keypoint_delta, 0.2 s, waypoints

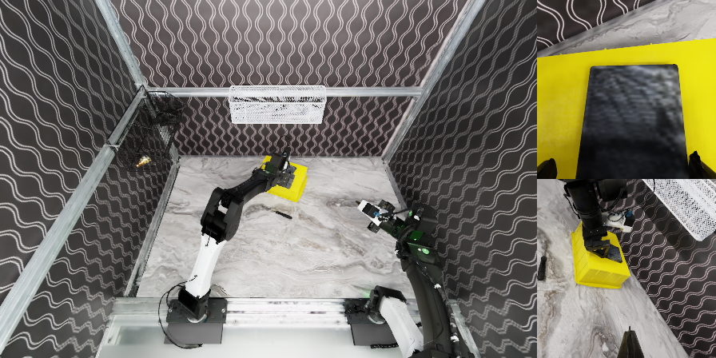R 303 637 403, -57 23 79, 55 -61 57, 0. L 57 809 669, 27 70 66, 90 7 -44, 93. Camera 902, 0 78 62, 100 0 0

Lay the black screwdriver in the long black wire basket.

R498494514489509486496526489 L517444463443493539505503478
